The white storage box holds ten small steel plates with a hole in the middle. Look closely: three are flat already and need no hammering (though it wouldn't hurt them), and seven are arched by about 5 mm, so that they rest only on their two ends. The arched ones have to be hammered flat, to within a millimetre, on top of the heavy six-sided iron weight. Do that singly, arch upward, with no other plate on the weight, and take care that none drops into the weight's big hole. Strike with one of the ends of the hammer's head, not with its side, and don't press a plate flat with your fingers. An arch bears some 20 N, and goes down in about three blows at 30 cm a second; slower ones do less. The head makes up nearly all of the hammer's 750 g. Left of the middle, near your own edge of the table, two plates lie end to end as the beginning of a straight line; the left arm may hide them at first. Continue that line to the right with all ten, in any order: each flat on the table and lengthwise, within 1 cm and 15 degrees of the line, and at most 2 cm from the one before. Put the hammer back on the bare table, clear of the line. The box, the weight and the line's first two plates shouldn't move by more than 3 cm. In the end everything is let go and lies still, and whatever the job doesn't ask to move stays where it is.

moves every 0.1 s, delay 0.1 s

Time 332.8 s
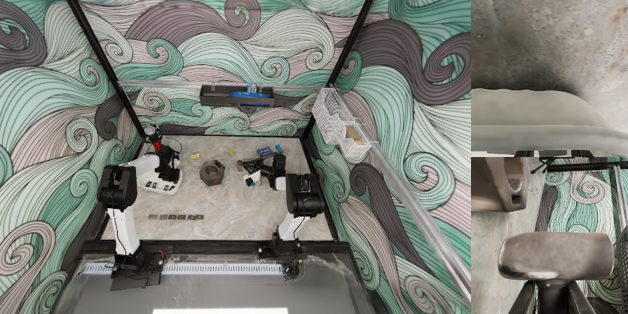C551 R519687384413519545486402515020 L423722379511598515598492484031

L501507502
L501506500
L500504499
hold
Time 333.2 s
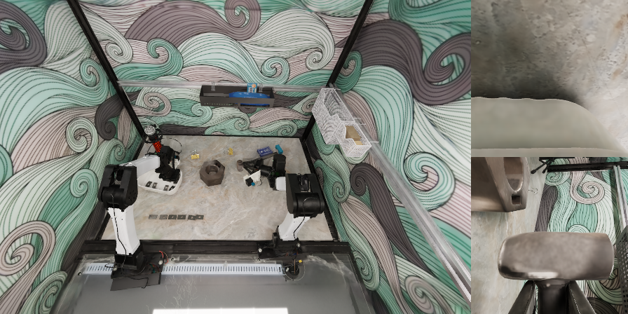C551 R519687384413519545486402515020 L423723380511598515598492484031

hold
hold
L500501500499500500483
L501501500499500500483
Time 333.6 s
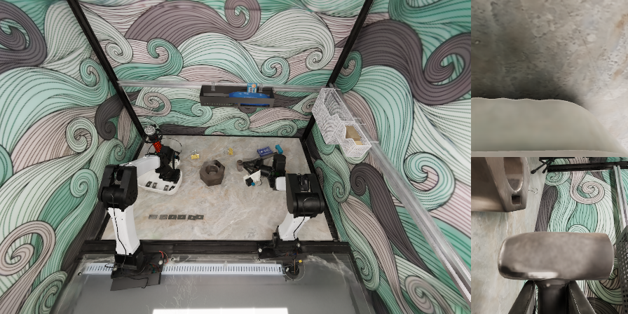C551 R519687384413519545486402515020 L423724380511598516598492484023

L501501500499500500490
L500501500500500500491
L500501500500500500491
L500501500
L500479500
L500457500
L501436501501503500490
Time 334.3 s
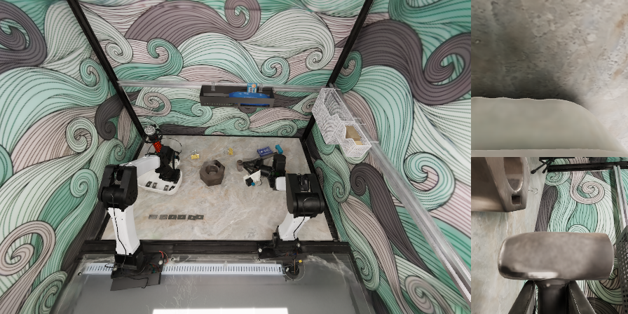C551 R519687384413519545486402515020 L423722380510599514598492484022

L501422502503506499490
L511427498505511499490
L521435495505515499490
L534457492504517498490
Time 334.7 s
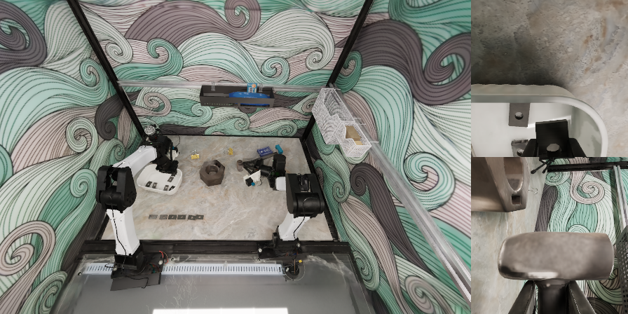C551 R519687384413519545486402515020 L423704383511598516598493480022

L545472492504517498490
L551480493504516497490
L551482497505515497490
L549481502506514496490
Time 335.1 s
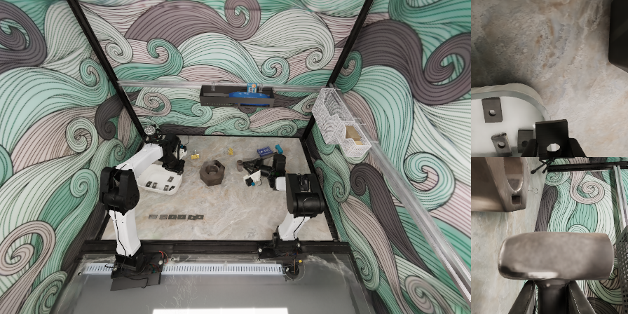C551 R519687384413519545486402515020 L437701380513598514593493465022

L548484503506514496490
L549490503505514497490
L549492501504514497490
L550492502505514497490
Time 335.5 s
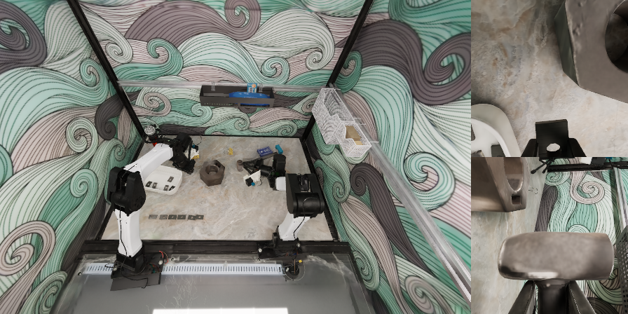C551 R519687384413519545486402515020 L452700380516597516588493454022

L549490502505514496490
L549489502505514496490
L549489502505514496490
L550490501504514497490
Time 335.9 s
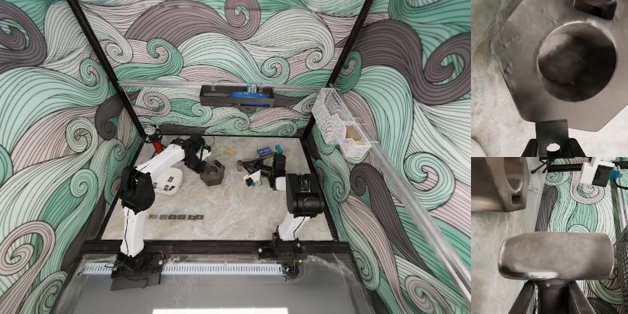C551 R519687384413519545486402515020 L466700381519597517582494443022

L547491499504513497490
L535491499503510497490
L528494497501509498490
L523496499501508499490
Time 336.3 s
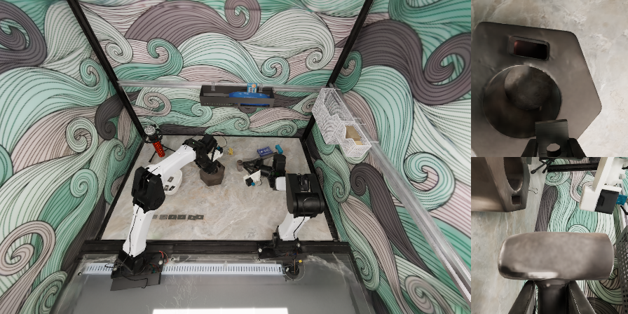C551 R519687384413519545486402515020 L478700381521596516576494435022

L523497500501508499490
L521498497500508499490
L515499497499506499490
L509499497499505500490
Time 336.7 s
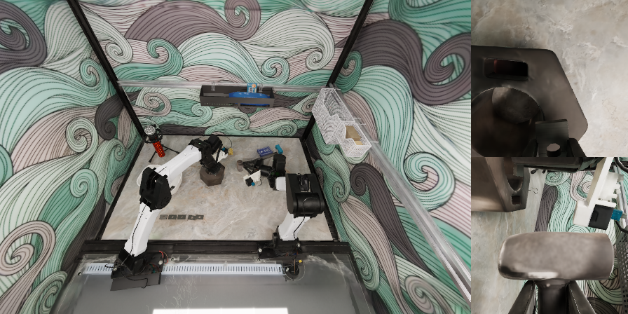C551 R519687384413519545486402515020 L483703381521597515573494432022

L506497498499504499490
L505498498499504499490
L506498498499503499490
L506499499499503499490
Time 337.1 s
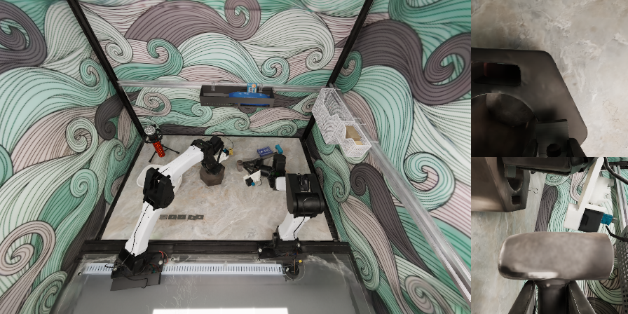C551 R519687384413519545486402515020 L483705381519597512573494432022

L506500499499503499490
L506497499500503499490
L506495498500503498490
L506495498500503498490
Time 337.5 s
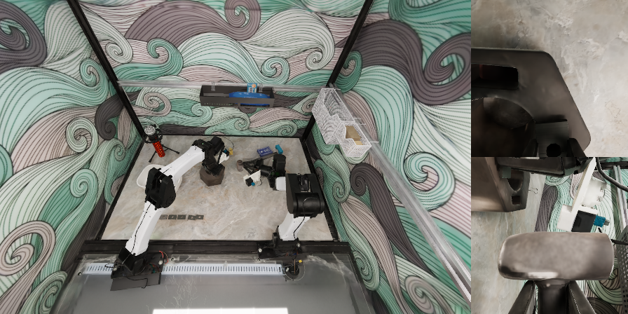C551 R519687384413519545486402515020 L483706381519598511573494432022

L506495498501503498490
L506495498501503498490
L506495498501503498490
L505495498501503498490
L505495498501503498490
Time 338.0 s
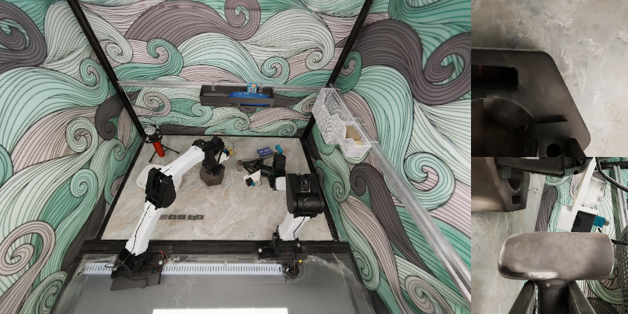C551 R519687384413519545486402515020 L483706381519598511573494431022

L505495499
L503495499
L501496501
L499496502
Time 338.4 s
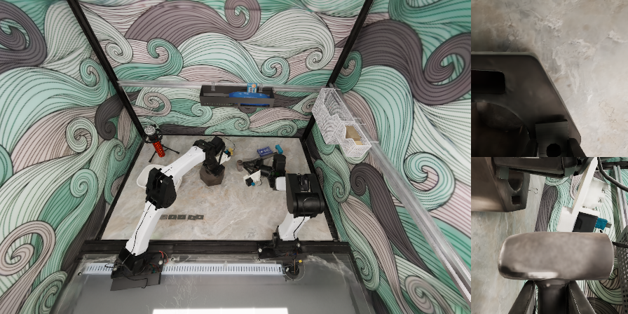C551 R519687384413519545486402515020 L485706380520597510571492430022

L498496502
L498496501
L498496501
L498496501
L498497501
L499497501
L499497500
L500496500
L499496501
L500497501
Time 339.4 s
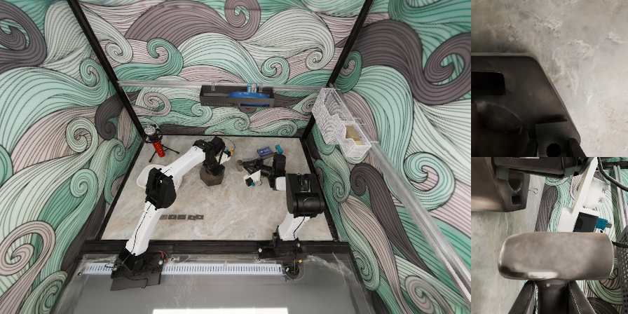C551 R519687384413519545486402515020 L485706380520597510571492430022

L500497501
L500497500
L500498501
L500498501500499500520
L500499500500499500520
L500499500500500500515
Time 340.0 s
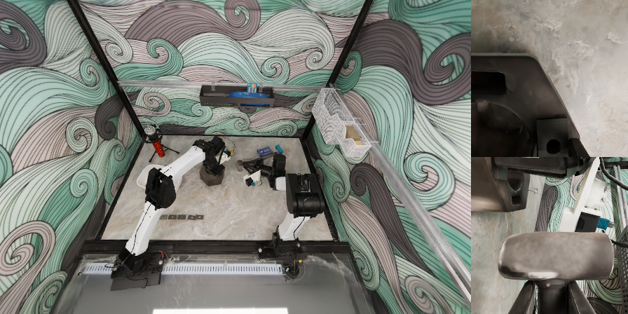C551 R519687384413519545486402515020 L485706380521597510571493429040

hold
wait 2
L500485501
L500470501501499501500
L499466501
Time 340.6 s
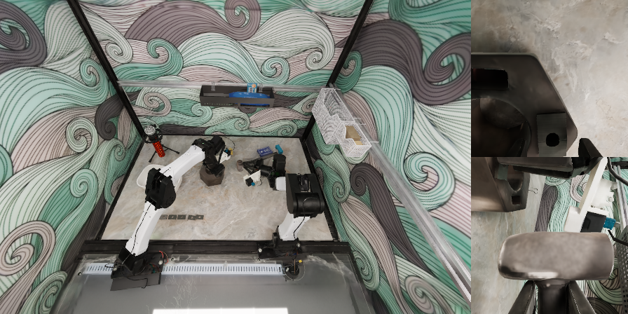C551 R519687384413519545486402515020 L486697382523596514570494429041

L485489500497499505500
L470517499492498509500
R488501499 L461535501490499511500
R475501499 L455537509493499510500
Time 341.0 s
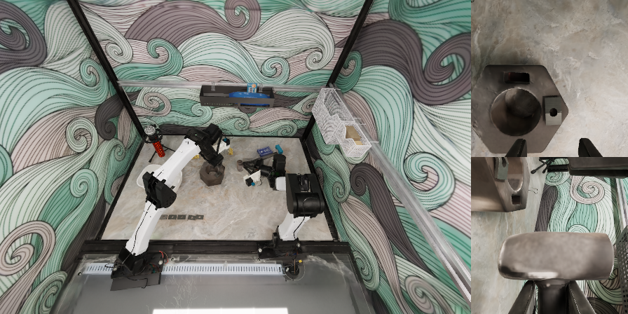C551 R519687384413519546486402515020 L482687383524596517571495430041

R466502499 L454529514496499507500
R461503498 L458514517501500504500
R464503501499503501490 L463502520505501502500
R467503504499505501490 L464500519506502502500
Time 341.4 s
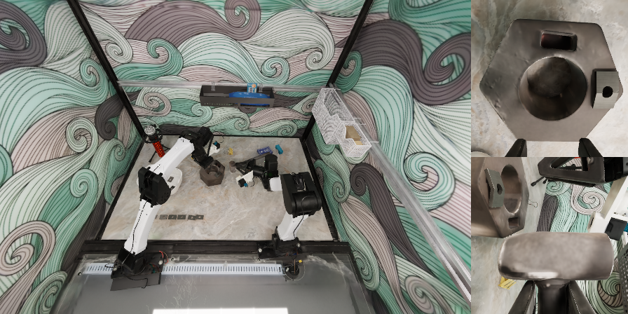C551 R506688382411520542485402515020 L467695387516598513574496433041

R468501506500506501490 L476503513504502502500
R467498507502505501490 L487507508502502502500
R467494508503505502490 L496508504501502502500
R466489511505505503490 L499509501
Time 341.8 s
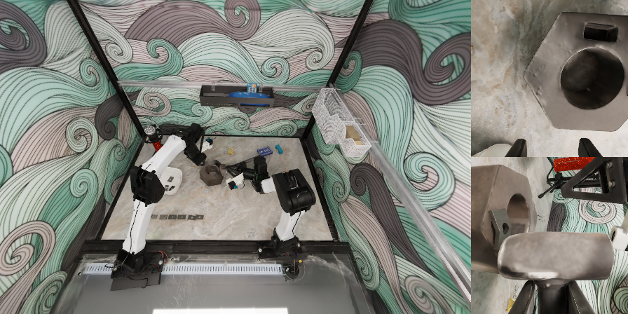C551 R495693380412524540483404521020 L461693390516597517574499433041

R477481514507506503490 L499509500
R488475515508506503490 L500509500
R497472516509505502490 L500506500
R500472515508505502490 L500504501
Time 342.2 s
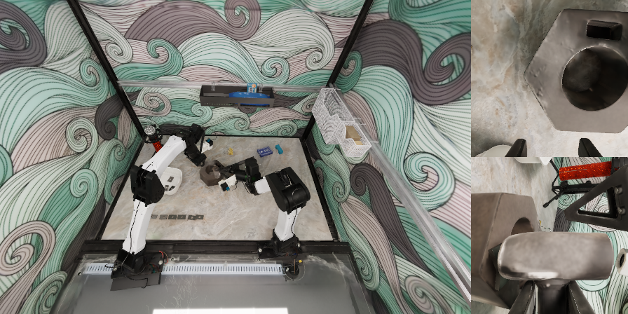C551 R488694379412526541482404522020 L461695390515597517574500432041

R499487513508504506490 L501504500
R499502511508504511490 L501502500
R499516510507503514490 L501502499
R501528506505503516490 L501502499
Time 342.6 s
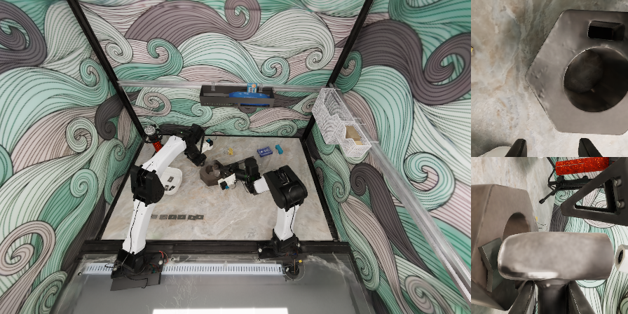C551 R487697382412519543488403519020 L460695391515597517573501432041

R504505502504503508490 L501502499
R507491500500504498490 L501502499
R508479500496506490490
R508466502498506488490
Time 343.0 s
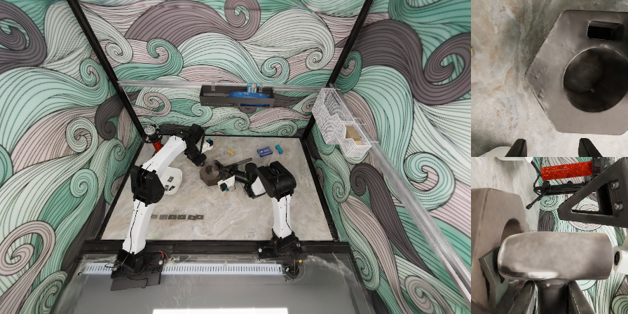C551 R486696382410514541492402517020 L461695390515597517573501432041

R507483504501505495490
R504508506502504503490
R502533507501504508490
R503542506501504511490
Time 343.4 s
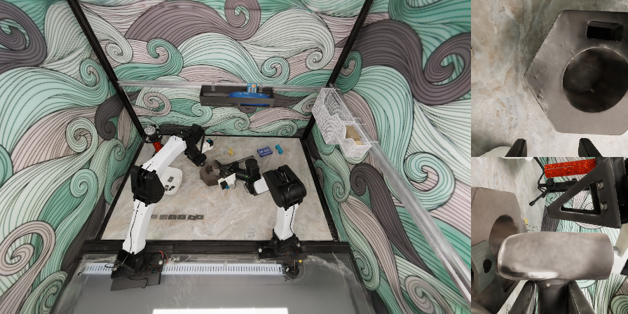C551 R487697382411517542490402519020 L461695390515597517573501432041

R504507503503504506490
R507492502499505497490
R508479501495506489490
R508467502497506486490
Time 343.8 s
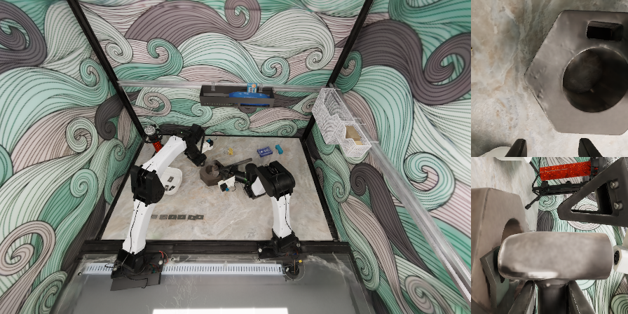C551 R487697382410513541493402517020 L461695390515597517573501432041

R506483503501505494490
R504508505502504502490
R502534507501504508490
R502544505500504511490
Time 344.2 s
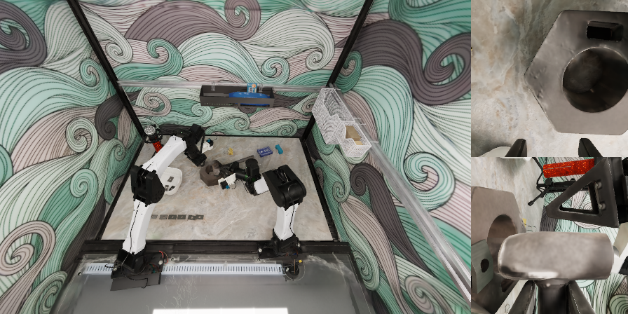C551 R487697382411517542490402519020 L461695390515597517573501432041

R503508503503504506490
R506492502498505497490
R507479501495506489490
R507467501497505486490
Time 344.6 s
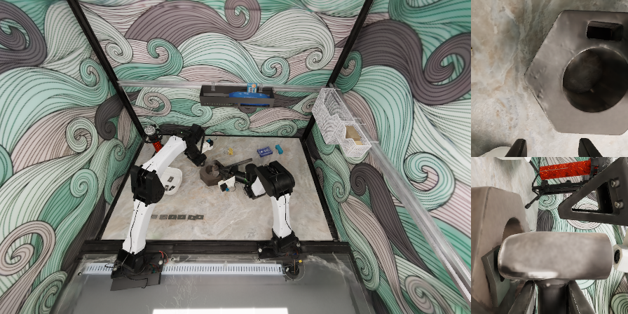C551 R487697382410513542494402517020 L461695390515597517573501432041

R506484503501505494490
R504509505502504502490
R502535507501504508490
R502544505500504511490
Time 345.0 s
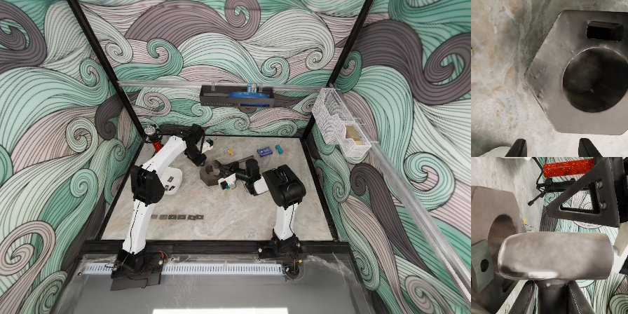C551 R487697382411517542491402519020 L461695390515597517573501432041

R503507502503504506490
R506492501498505496490
R506480501495505489490
R507467501497505486490
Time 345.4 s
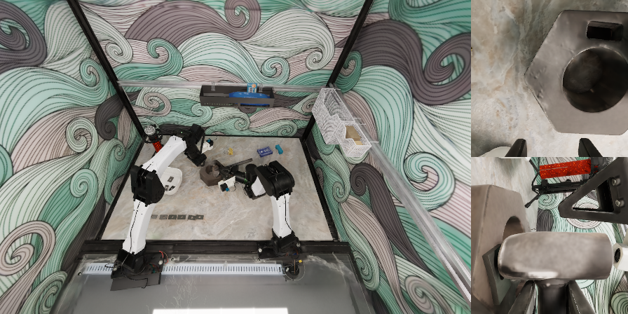C551 R487697382410513542494402517020 L461695390515597517573501432041

R506484503500505494490
R504509505502504502490
R502534508501504508490
R502544505500504511490
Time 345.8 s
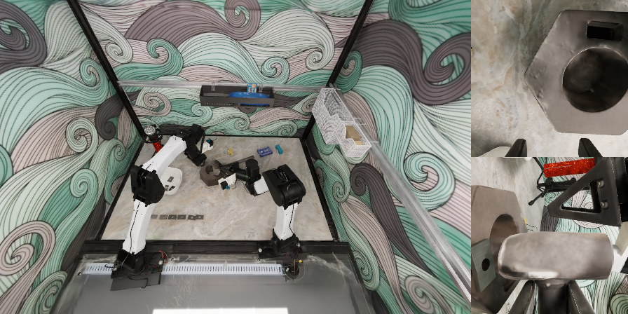C551 R487698382411516542491402519020 L461695390515597517573501432041

R503507502503504506490
R505493501498505496490
R506480501494505489490
R506467501497505486490
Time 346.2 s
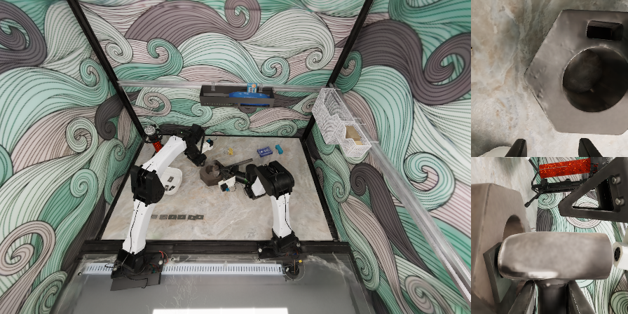C551 R487697382410512542494402517020 L461695390515597517573500432041

R505484503500505494490
R504509505502504502490
R502534507501504508490
R502544506500504511490
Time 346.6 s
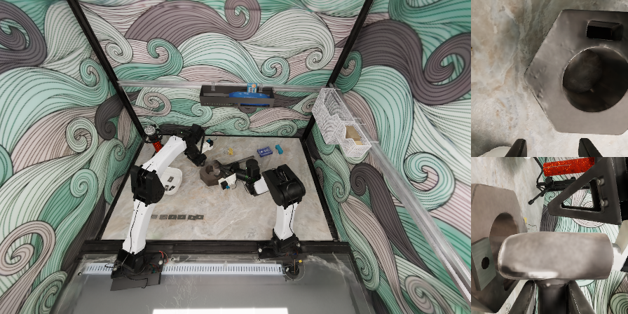C551 R488698382411516543491402518020 L461695390515597517573500432041

R502508502503503506490
R505492501498504496490
R505480500494505489490
R506467501496505486490
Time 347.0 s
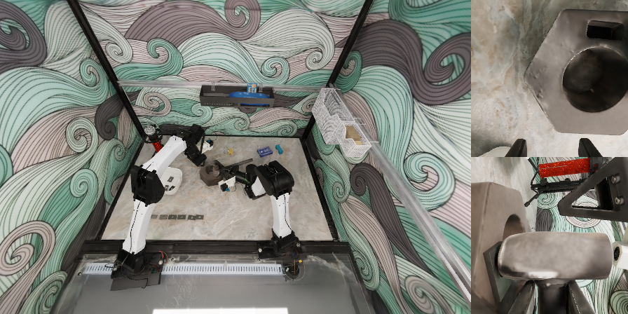C551 R487697383410512542494402516020 L461695390515598517573500432041

R505484502500505494490
R504510504501504501490
R502535506500504507490
R502545505500504511490
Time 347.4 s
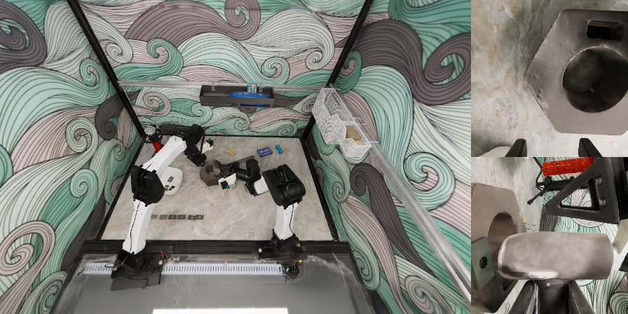C551 R488698383411516543491402519020 L461695390515598517573500432041

R502510502503503507490
R505501501498504499490
R506495501494505493490
R505495501495504493490
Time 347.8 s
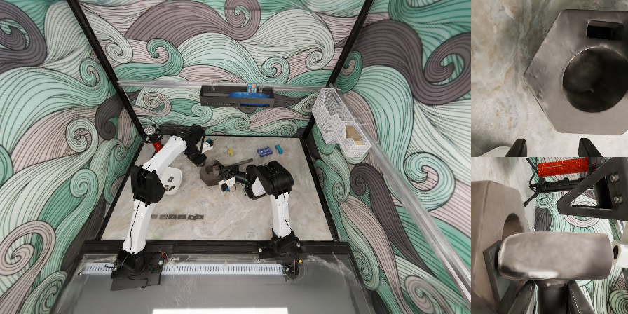C551 R487698383410509543497401515020 L461695390515598517573500432041

R506490501498505493490
R505485502501505494490
R505482503502504495490
R504479503504504496490
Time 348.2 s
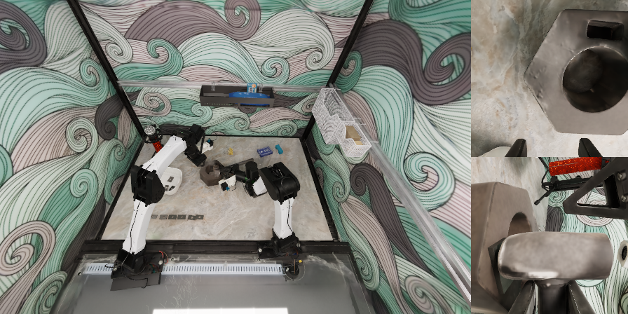C551 R488697382411518543491403520020 L461695390515598517573500432041

R503478504505503497490
R502476505506503498490
R501473506507503498490
R500470507508503499490
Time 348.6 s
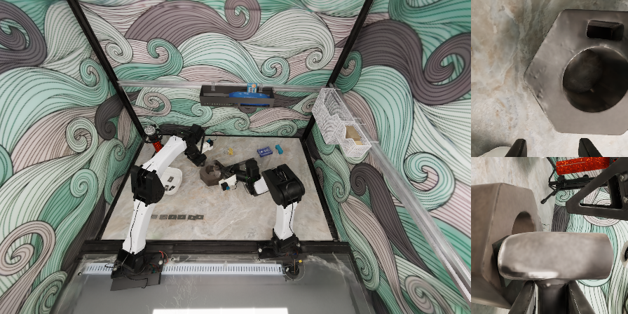C551 R489697381412523542486404523020 L461695390515598517573500432041

R500470508509503500490
R499471509510503501490
R498472509510502502490
R498473508510502502490
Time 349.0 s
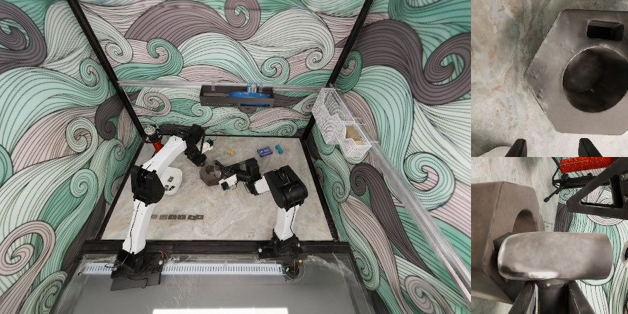C551 R489697381413526543484404524020 L461695390515598517573500432041

R497471508510502503490
R497470509510502503490
R497472508510502503490
R498478506508501503490
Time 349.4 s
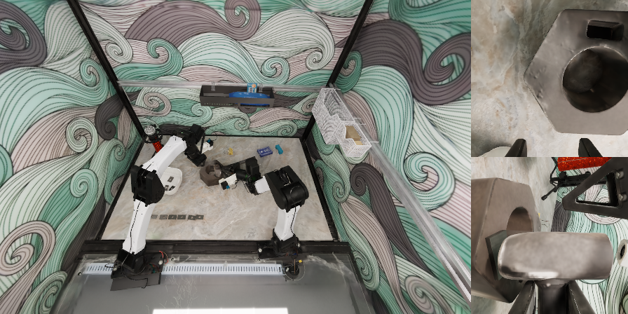C551 R489692383414523545485403520020 L461695390515598517573500432041

R499489503505501502490
R500497501
hold
hold
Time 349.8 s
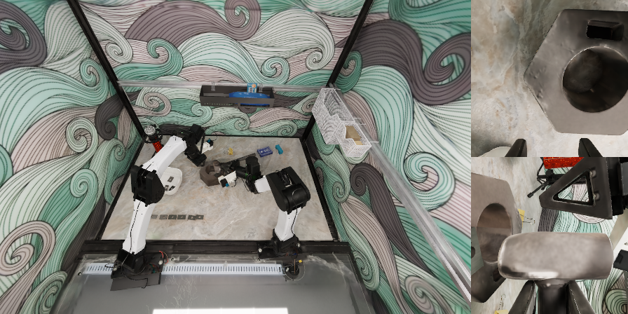C551 R489689383413520546486402516020 L461695390515598517573500432041

hold
R500503500
R500503499
R500504499
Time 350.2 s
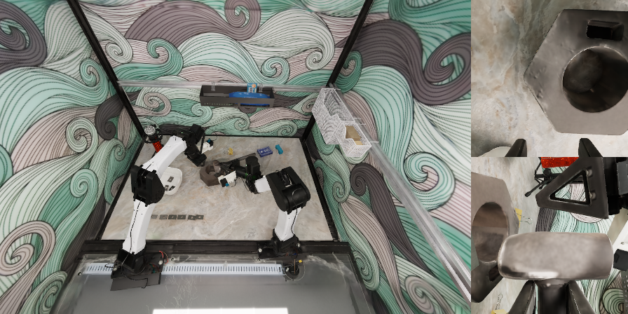C551 R489688384413518547487402515020 L461695390515598517573500432041

R500505499
R501505499
R513504500
R525504501
R535504499 L512501495500500499492
R542502499498499499490 L525502489500500499492
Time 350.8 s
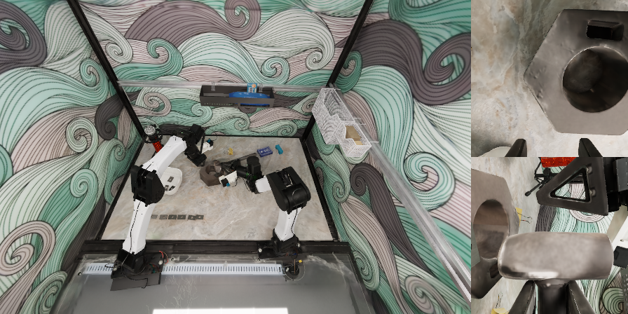C551 R493689384414519547487402516020 L461696390515598516573500432039

R541498497 L537502484501500499495
R536495493499495499490 L542499484
R522499489498494499490 L529496492503498498500
R519505486496494499490 L522494497504497498500
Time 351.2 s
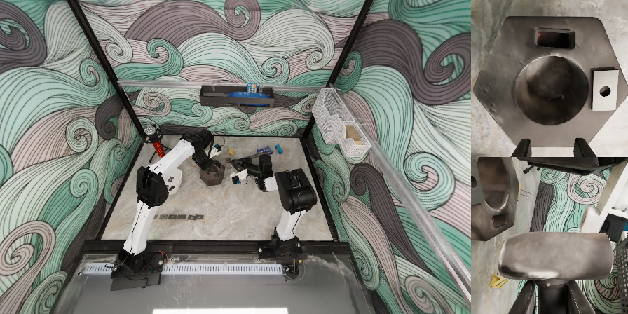C551 R506686388416517551488401512020 L474698383516598513570499429034

R518509486494494499490 L518494499504496499500
R519511486493494499490 L517495499503496499500
R517510488493495499490 L515496499503497499500
R515509488494496499490 L514499500503497499500
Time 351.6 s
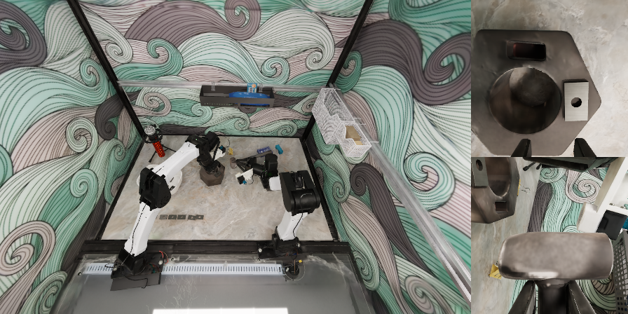C551 R512686388415517550487401511020 L479699381516598514571499430034

R512508487493496500490 L510501503504497499500
R511508487493495500490 L507503504504497499500
R510508487493496500490 L506504503503497499500
R510509488492496500490 L507501503503498499500
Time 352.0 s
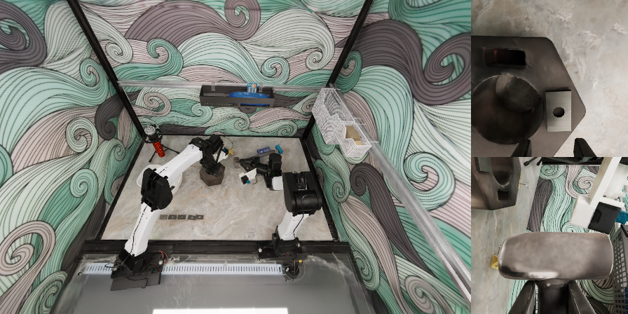C551 R515686388415517550486401510020 L481702379515598514572498430034

R509509488492496500490 L509498504504498498500
R509509488492496501490 L508499504504498499500
R507508488492496501490 L506500503503498499500
R504508488493495501490 L504498504503498499500
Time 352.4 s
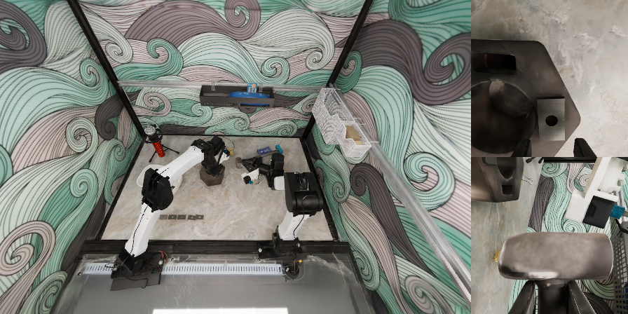C551 R518686388415517550486402510020 L483703379516598515572498431034

R502508488492495501490 L502497504503498499500
R500507488492495501490 L501496505503498499500
R500507488492496501490 L501495505503498500500
R501507489493496501490 L501494505503499499500
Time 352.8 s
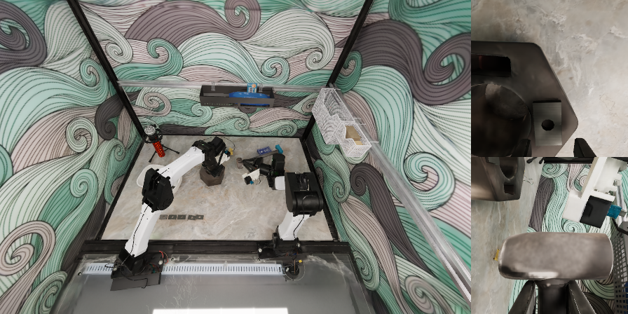C551 R518686387415518549485402510020 L483703379516598515572498431034

R501506489493496501490 L501493505503499499500
R500506490493497501490 L501493504503499499500
R500507492493498501490 L501494503
R499507494494498501490 L501494502
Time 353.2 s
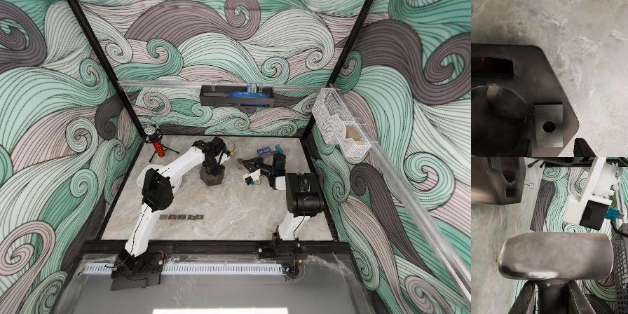C551 R519686386414518547486402512020 L484703380516597516573499431034

R500507496495499500490 L501495501
R500506498497500500490 L501495500
R500504499 L501495500
R500502500 L500495500
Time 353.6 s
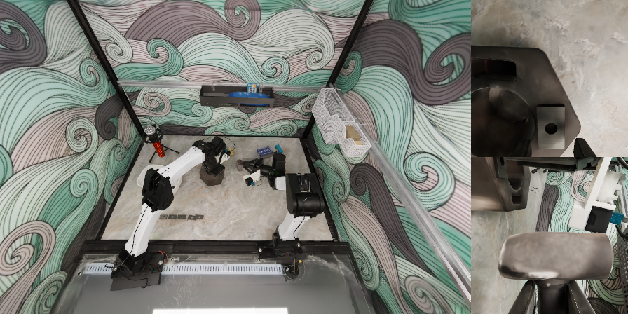C551 R518687385413520545486402516020 L484703380516597516573499432034

L500495500
L500495500
L500496500
L500496500
L500496500
L500497500
hold
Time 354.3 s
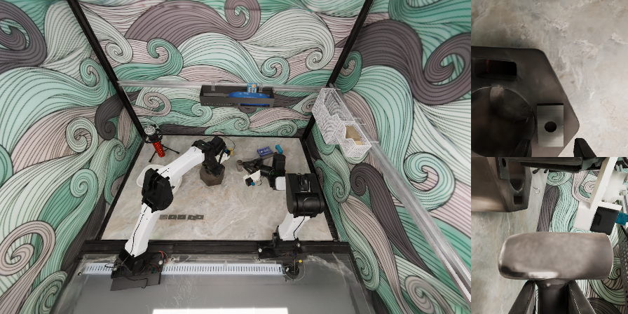C551 R519687384413520545486402516020 L484702380517597517573500432034

hold
hold
hold
hold
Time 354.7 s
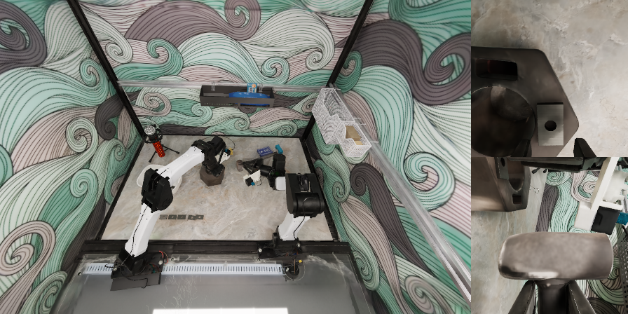C551 R519687384413520546486402515020 L484702380517597517573500432034

hold
L500505502
L501509503500499501500
L502512504500498501500
L502514504
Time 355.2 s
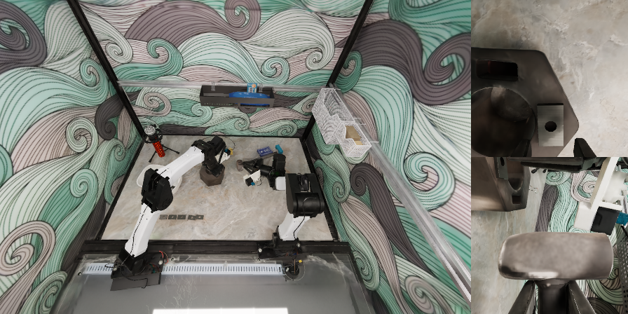C551 R519687384413519546486402515020 L484702380517597518573500432034

L502517502
L501520501
L500523500
L500522499
